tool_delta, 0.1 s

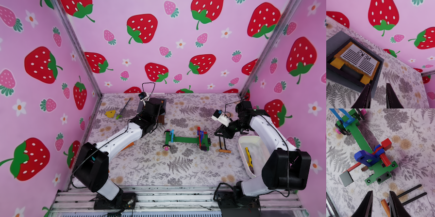R 295 727 426, -52 83 20, 60 19 78, 27. L -42 643 557, 12 43 89, 82 -55 16, 22. Camera 885, -1 77 64, 100 1 0

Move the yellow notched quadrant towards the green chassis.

R497502491490496508501 L522489507504496510500
